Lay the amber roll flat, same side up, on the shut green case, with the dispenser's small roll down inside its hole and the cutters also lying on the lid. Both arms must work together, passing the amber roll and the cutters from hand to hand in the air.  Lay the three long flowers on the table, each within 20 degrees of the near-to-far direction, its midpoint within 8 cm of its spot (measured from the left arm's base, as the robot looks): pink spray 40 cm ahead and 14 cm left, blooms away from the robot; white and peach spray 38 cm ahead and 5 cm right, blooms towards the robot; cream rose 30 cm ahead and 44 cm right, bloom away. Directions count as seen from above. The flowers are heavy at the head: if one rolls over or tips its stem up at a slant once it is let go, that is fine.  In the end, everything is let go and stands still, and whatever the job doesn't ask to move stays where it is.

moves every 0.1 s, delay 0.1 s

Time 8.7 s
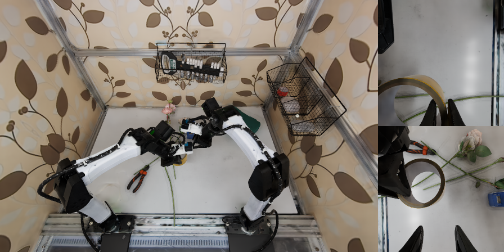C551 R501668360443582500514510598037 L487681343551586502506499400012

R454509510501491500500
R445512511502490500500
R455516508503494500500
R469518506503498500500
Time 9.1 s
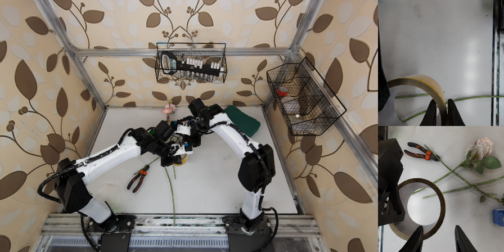C551 R487674362445583494505511599037 L487681343551586502506499400012

R482514504
R488513504
R492510503
R495507502
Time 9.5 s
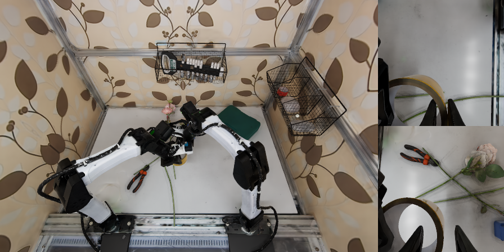C551 R481678363444583495503508600037 L487681343551586502506499400012

R497504501
R498504500
R498504499
R498503499
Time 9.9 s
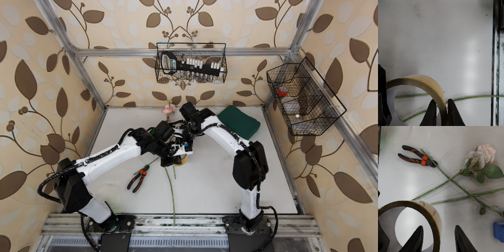C551 R481678364444583496504508600037 L487681342551586502506498400012

R499503499
hold
hold
hold
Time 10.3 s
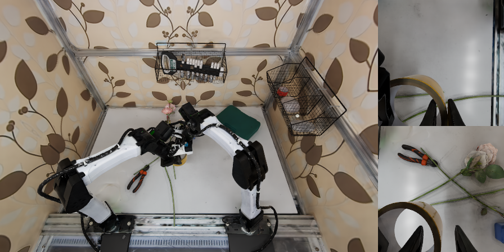C551 R480679363445583496504508600037 L486681342551586502506498400012

hold
R500500500500500500462
R500500500500500500462
R500500500500500500484
R501500501500500500488
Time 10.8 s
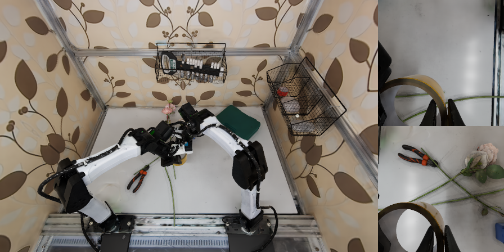C551 R480679363445583495504508600011 L487681343551586502507499400012

R501500501500500501489
R501500501500500501489
L500499499500501500522
L500499499500501500522
L500498499500501500518
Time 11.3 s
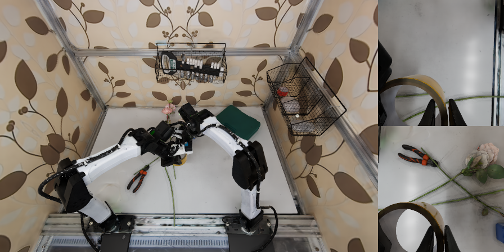C551 R480680363445583495504509600011 L486681343551586502507499400024

R499497500
R499497500
R499497500
R500497500 L495488499
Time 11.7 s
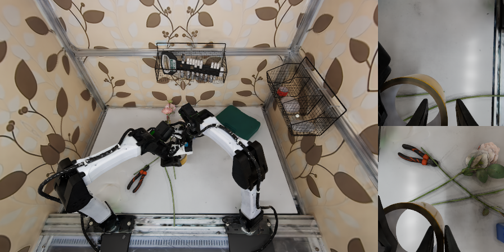C551 R480680363445583495504509600011 L486682343550586502506499400033

R500497500 L489478499
R500497500 L481472497501507502500
R500497500 L474471495501514504500
R514499510500508500490 L475494489502529510500
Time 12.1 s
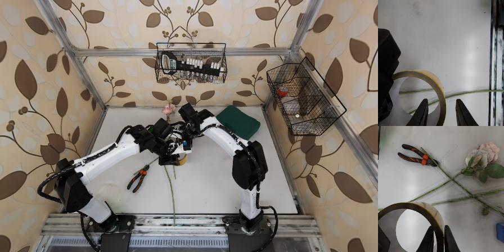C551 R480680363445583495504509600011 L484677343549587500503499400033

R528500520501515500490 L478520482502541516500
R549502535501527500490 L482546478503550521500
R562498545503536501490 L483557479505554524500
R568493553505541501490 L483555480510556522500
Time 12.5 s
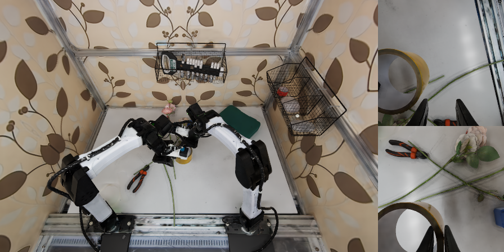C551 R490684369445584501520512597011 L478681340535593488468500405033

R569493557506543500490 L483552483514558520500
R568495558505543499490 L481551485516555518500
R570498557504544499490 L482551490517553516500
R571499557504545499490 L485544495517546512500
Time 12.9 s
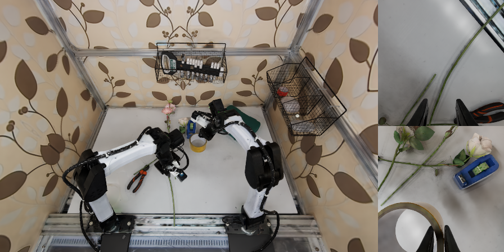C551 R513684386452584525559510580011 L475696334511598486422500437033

R573501557504545498490 L489537500516539509500
R573504558503546498490 L493523504512526505500
R574507560502546498490 L496511506508515503500
R575503563503547498490 L497504505505507502500
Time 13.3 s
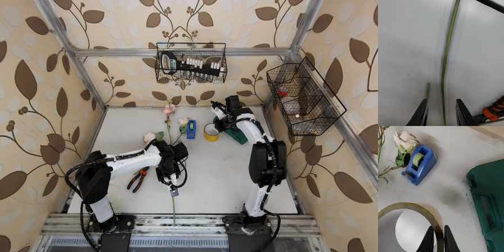C551 R536687401469585543588508547011 L472707333500600496405499469033

R577498563505547497490 L496502502503503502500
R578496562505547497490 L494502500502502503500
R579497560505547497490 L494502498501501503500
R577499554503546497490 L494502497501501503500
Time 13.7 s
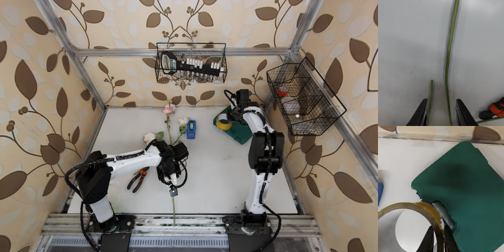C551 R559689420492584553600507505011 L473707335500600500404500473033

R574502547501545497490 L495501497
R559503532500537497490 L497500498
R545503519499530497490 L498498499
R527503503497520497490 L499498499
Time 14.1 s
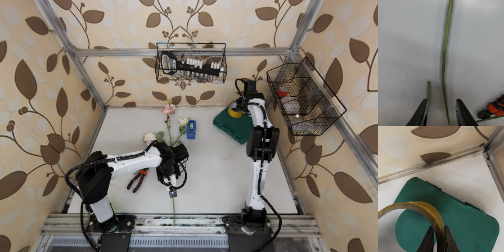C551 R579690437513583555594507468011 L472708334498600500404498473033

R516500499498513497490 L499498499
R508499496498508497490 L499498499
R507498498499506497490
R506496501501505497490
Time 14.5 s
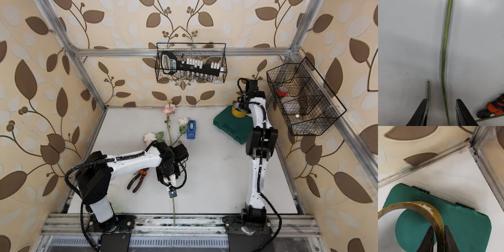C551 R583692437518584550590506458011 L471708334498600501404498473033

R506496502501504496490
R505498502501503497490
R503498502501502498490
hold
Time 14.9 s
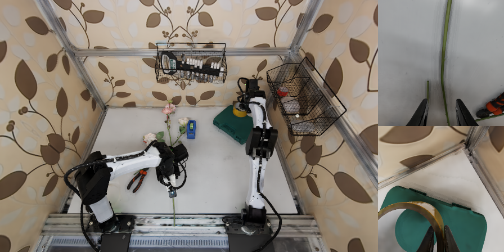C551 R585691437522584550589504455011 L471707334498600501404498473033

hold
R498499502
R498499502
R498500501
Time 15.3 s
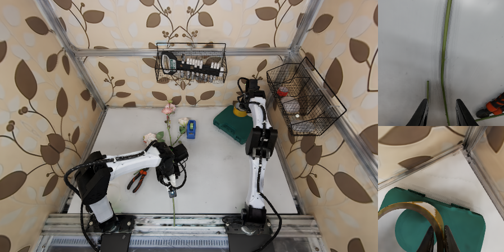C551 R585691437523584550589503454011 L471707334498600501404498473033

hold
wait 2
R486508500 L500515500
R473515500 L499530499
R471522499 L500539500
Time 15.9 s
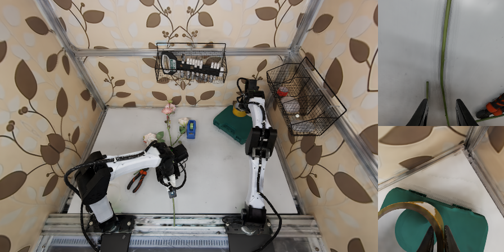C551 R584694437523584549589503454011 L471709333497600500404498473033

R476515500 L504541503
R491501503506502499490 L508535506
R500502500504502500490 L508529506
R502502500 L507519505
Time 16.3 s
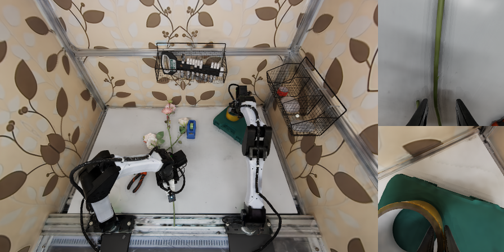C551 R576701437523584549589502455011 L469719332497600500404497473033

R502502498 L505512505
R501503496 L504509503
R501503495 L502509502
R501503495 L501509501
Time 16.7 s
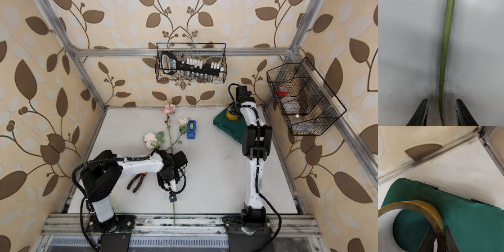C551 R576701438523583551589504454011 L471721333499600501404499473033

R502503494 L500509501
R501503494 L500508501
R501503494 L500505501
R501503495 L500502501
